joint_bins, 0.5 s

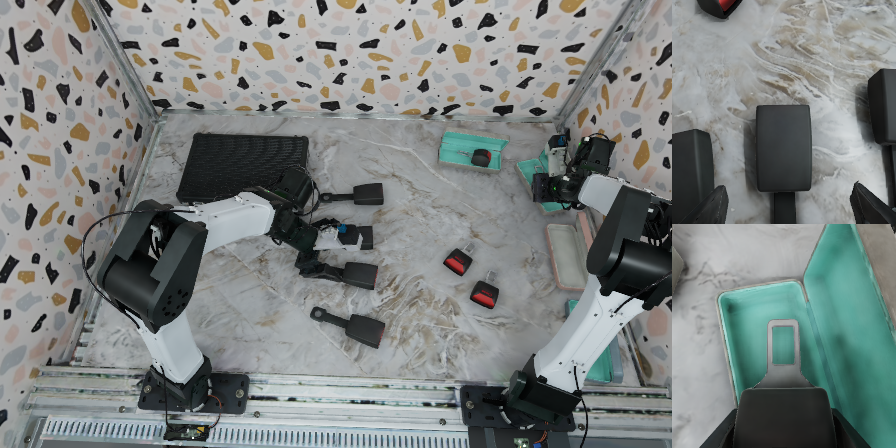R joints -19 121 78 -10 -6 -21, 501 -456 36, 61 -10 -79, 4 -99 15, 51. L joints -28 104 60 -31 46 67, 258 35 65, -16 -72 -67, -98 19 3, 74. Camera -94 32 823, 51 2 -86, 5 -100 0

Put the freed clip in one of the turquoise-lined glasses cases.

128 128 128 128 128 128 29 128 128 128 129 129 128 212
